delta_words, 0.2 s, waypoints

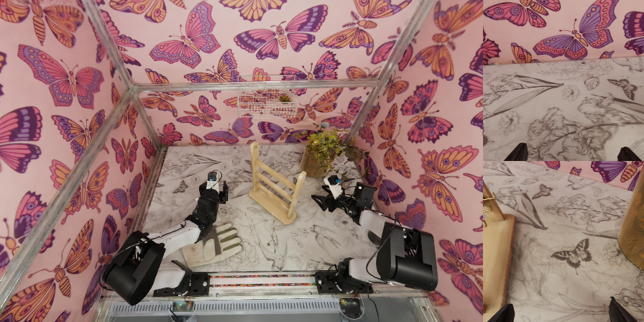R 334 788 460, -58 44 68, 78 4 63, 75. L -126 733 480, 4 27 96, 100 4 -5, 70. Camera 904, -2 77 64, 100 2 0

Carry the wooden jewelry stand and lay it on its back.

R left 17 up 16 near 18 tipaway 2 ccw 11 tipleft 1 close 1 L right 27 up 40 near 6 tipaway 5 ccw 2 tipright 2 close 1
